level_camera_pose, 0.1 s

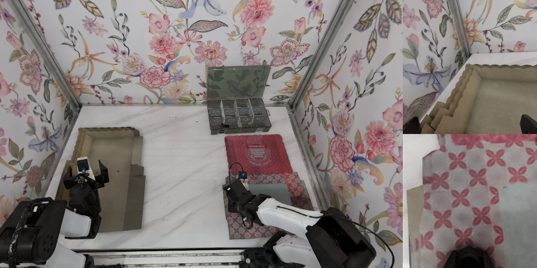R 165 884 345, 2 87 50, 100 0 -4, 23. L -416 761 423, -41 8 91, 90 20 39, 95. Camera 900, 2 79 61, 100 -2 0
R541721336502587550600500496023 L396690356459508591590520539095

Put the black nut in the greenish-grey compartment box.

R542711332503588548600499496017
